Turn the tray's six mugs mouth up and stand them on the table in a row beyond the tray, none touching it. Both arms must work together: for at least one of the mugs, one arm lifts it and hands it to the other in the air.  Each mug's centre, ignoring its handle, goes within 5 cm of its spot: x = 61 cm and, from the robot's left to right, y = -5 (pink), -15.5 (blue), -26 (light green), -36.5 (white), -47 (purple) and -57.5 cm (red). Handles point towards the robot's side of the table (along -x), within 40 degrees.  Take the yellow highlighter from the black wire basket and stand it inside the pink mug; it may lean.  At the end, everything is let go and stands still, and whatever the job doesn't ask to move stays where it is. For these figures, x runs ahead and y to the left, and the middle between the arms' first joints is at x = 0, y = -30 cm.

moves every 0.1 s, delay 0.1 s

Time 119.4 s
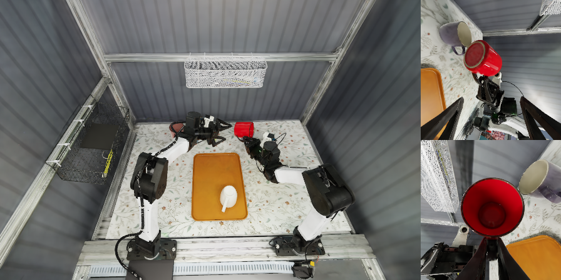C551 R548681403457518589532595497015 L527669399593527526527404503090

R520464512510500483490 L504524471507500521500
R520465512510499483490 L500523471508501520500
R523466513509499482490 L500525467509501522500
R518462512510498486490 L498524472506501519500
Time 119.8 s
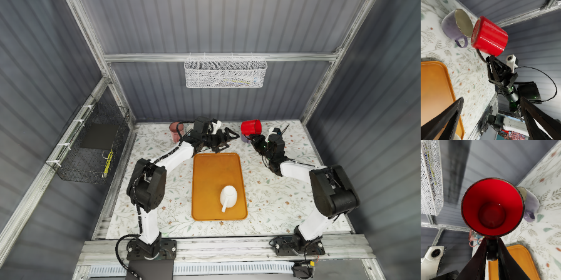C551 R558684407465532588555583491015 L532672387587542528546412489090

R523461514510498485490 L501521466508503519500
R526464515509498482490 L499521464509504521500
R519463512510498486490 L495522471506502518500
R522467514509497484490 L495522467508504520500
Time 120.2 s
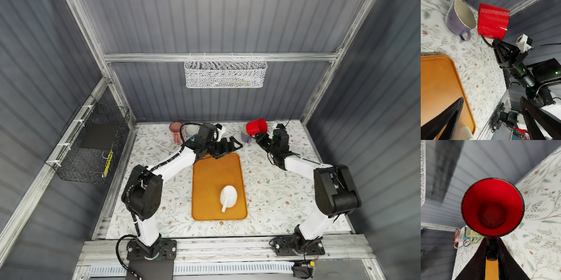C551 R566684410471540587567573489015 L534674378582550528556420478090

R525473515507497481490 L492524465509505521500
R530477517504496478490 L489527458511506524500
R534483519503496476490 L489526455512508526500
R532495519500495476490 L486526457513508526500
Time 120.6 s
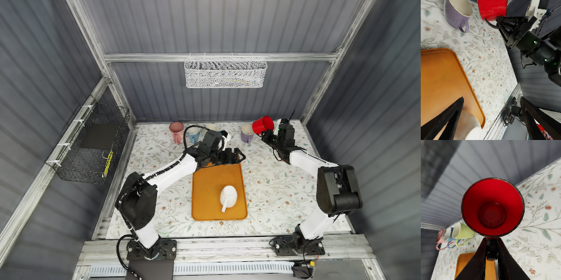C551 R576684413478548585581558489015 L535677366575559529566434465090

R529505517497494475490 L482527460514508526500
R525511516495492475490 L478531463514509527500
R523511516495492475490 L477531464514509527500
R518512518496492477490 L476530469514509526500
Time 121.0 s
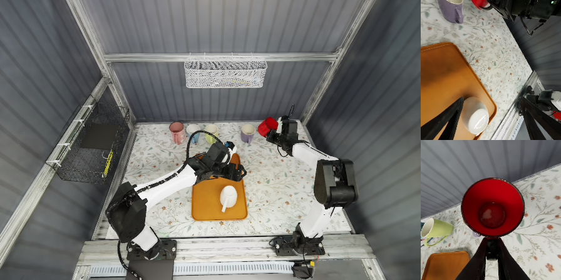C551 R586693417487564576594532490015 L533681351565569531572457445090

R513511518497492479490 L476529473513508525500
R509505517499493484490 L478526480510506521500
R505501515501494487490 L479524486508505519500
R503497515502496489490 L481524489507504517500
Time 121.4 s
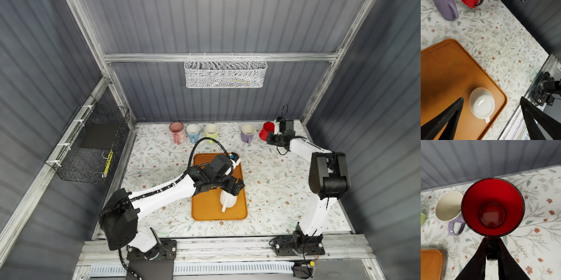C551 R589701418492572569599515495015 L530684343558574534571474435090

R501494516504497491490 L482523489506504516500
R501492516504498493490 L483522489505503515500
R499491515505498495490 L484519491504502513500
R497488514505498497490 L485517493503501512500
